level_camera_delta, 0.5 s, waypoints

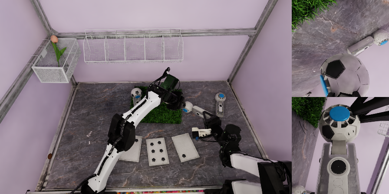R 307 733 478, -30 14 94, -27 -96 6, 47. L 200 730 550, 69 71 17, 34 -51 79, 18. Camera 878, -1 77 64, 100 1 0

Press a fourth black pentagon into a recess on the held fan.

R500495501502499501455 L495494498500501500494
